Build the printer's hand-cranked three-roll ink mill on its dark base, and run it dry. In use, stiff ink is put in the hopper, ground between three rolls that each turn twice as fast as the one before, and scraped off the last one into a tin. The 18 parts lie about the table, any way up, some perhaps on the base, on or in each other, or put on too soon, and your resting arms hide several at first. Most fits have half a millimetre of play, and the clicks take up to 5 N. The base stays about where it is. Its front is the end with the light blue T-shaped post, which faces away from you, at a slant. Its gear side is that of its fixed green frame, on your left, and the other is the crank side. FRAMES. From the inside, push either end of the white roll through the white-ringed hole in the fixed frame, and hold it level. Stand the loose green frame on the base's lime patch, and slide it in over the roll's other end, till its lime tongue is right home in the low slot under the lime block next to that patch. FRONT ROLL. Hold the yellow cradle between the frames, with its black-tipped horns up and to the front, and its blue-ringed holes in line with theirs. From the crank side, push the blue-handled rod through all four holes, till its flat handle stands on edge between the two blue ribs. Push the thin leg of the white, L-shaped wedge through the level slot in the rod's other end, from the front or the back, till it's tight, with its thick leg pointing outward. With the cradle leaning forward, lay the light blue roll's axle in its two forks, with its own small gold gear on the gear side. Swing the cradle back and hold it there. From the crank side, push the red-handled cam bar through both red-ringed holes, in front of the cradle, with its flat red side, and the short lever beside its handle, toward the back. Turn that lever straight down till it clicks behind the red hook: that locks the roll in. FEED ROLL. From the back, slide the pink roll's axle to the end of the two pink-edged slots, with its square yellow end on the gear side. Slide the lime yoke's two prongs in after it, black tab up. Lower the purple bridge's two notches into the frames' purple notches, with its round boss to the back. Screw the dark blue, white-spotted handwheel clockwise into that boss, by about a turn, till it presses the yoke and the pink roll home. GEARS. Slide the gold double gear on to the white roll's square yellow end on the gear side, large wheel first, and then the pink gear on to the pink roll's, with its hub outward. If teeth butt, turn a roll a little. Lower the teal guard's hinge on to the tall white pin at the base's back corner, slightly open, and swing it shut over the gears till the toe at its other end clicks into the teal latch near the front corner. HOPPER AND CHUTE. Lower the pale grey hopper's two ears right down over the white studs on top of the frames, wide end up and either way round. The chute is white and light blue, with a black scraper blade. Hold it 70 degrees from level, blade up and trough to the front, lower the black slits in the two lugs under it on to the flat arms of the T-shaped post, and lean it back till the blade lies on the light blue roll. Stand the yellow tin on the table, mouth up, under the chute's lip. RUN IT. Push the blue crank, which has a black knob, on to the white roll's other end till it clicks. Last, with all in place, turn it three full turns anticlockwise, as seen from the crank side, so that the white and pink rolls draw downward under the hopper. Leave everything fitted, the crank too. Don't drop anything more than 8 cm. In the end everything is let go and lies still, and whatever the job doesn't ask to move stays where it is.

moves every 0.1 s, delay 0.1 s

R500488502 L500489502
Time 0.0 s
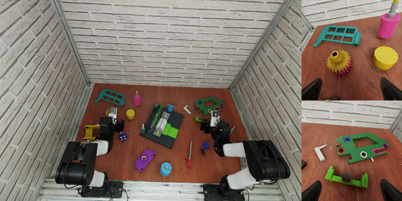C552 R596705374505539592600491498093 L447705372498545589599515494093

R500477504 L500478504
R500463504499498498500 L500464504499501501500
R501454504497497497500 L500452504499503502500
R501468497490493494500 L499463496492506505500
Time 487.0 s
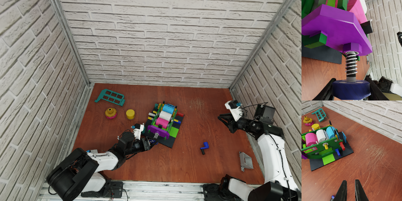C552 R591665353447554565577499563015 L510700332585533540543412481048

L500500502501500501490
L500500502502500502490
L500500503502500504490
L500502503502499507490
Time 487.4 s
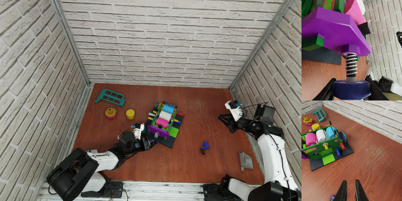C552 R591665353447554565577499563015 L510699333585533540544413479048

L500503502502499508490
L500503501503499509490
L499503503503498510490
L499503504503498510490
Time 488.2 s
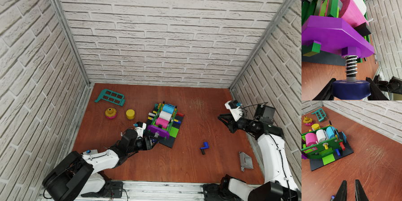C552 R591665353447554565577499563015 L511700334580542542555421474048

L499501501501499503490
hold
hold
L500501500502499505490
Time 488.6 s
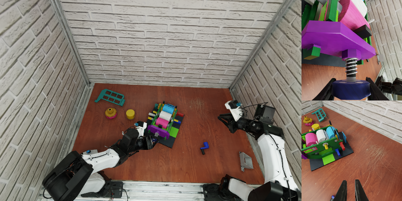C552 R591665353447554565577499563015 L511700335579544543557423473048

L501501501503499509490
L500500502505499512490
L499501502505499514490
L498502501506499514490
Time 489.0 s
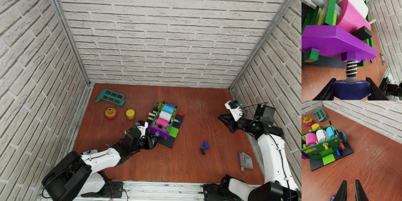C552 R591665353447554565577499563015 L511700336575549545564429471048

L498502502506500514490
L498502502506500515490
L498501502506500515490
L499501501506500515490
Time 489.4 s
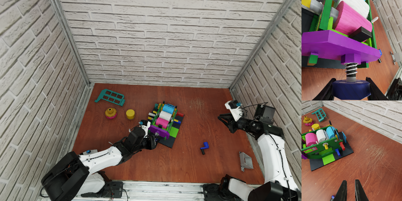C552 R591665353447554565577499563015 L511700337567556549573440467048

L499502502506500515490
L499501503506499514490
L499502504507499514490
L500501503507500514490
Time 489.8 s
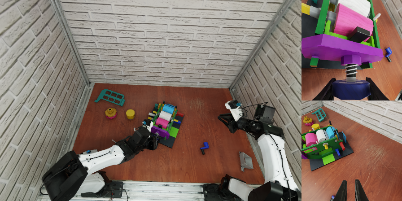C552 R591665353447554565577499563015 L511700337559562552581454464048

L500501504507500515490
L500501503507500516490
L499501503507500517490
L499501502509499520490
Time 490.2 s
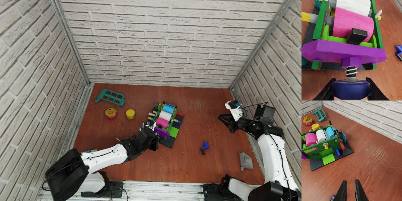C552 R591665353447554565577499563015 L511701338549566557587470461048

L498501502510499522490
L498501503511499524490
L497501503511499524490
L497501503511500524490
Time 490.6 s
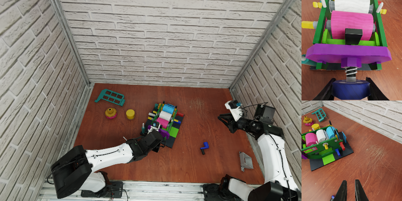C552 R591665353447554565577499563015 L511701338533570563591494459048

L498501503511500524490
L498501503511500524490
L498501503511499525490
L498501503511499524490
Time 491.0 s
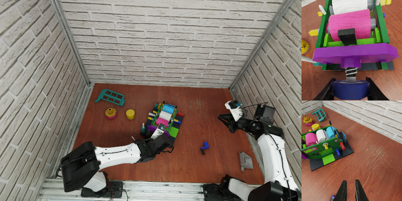C552 R591665353447554565577499563015 L510701339516569571589521459048

L498501503511499524490
L498501503511499524490
L498501503511499524490
L498500503511499524490
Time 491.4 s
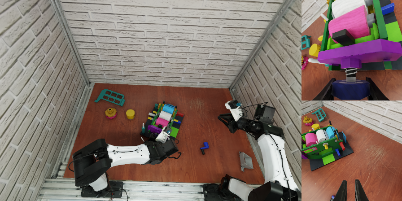C552 R591665353447554565577499563015 L510701339499562578580548463048

L498500503511499524490
L498500503511499524490
L498500502511499524490
L498500503512499523490
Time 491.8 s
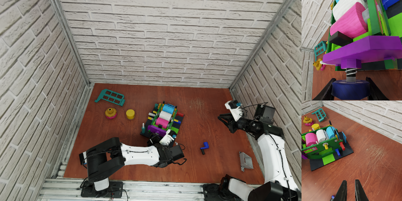C552 R591665353447554565577499563015 L510700339485551585564570470048

L498500503512499523490
L498500502512499523490
L498500502512499523490
L498500502511499521490
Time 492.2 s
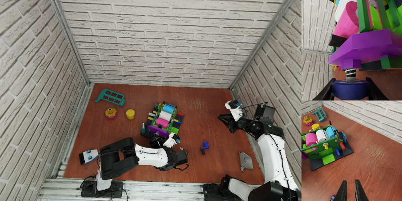C552 R591665353447554565577499563015 L509700340475537589546586477048

L498501502510499518490
L498501502507499511490
L498501502505499505490
L499502501503499501490
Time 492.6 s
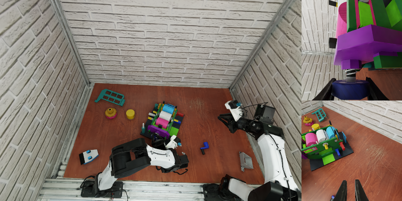C552 R591665353447554565577499563015 L509699340469523592526595485048

L499502501
L499502501
L499502501
hold
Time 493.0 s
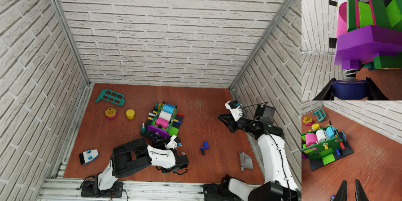C552 R591665353447554565577499563015 L509699340469522592526596486048

hold
hold
hold
hold
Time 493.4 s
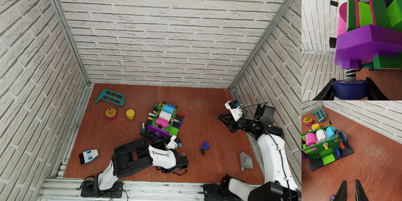C552 R591665353447554565577499563015 L509699340469521593526596487048

L500501500500500500533
L500501500500500500533
L499501500500500501522
L496500499499500503500
